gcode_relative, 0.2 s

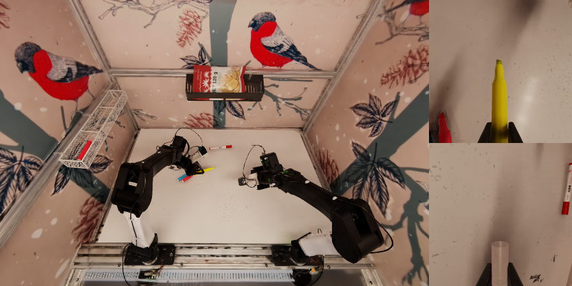R 316 -142 103, 44 35 -83, 83 18 52, 15. L 357 108 94, 5 -67 -74, -86 -40 31, 14. Camera -100 46 874, 64 0 -77, 0 -100 1

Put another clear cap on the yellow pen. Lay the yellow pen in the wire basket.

T1 G91 G1 X3.1 Y17.5 Z4.3 A0.9 B-2.4 C-0.2 S0.0
T2 G91 G1 X-9.2 Y3.0 Z3.1 A-0.2 B1.5 C-1.9 S0.0
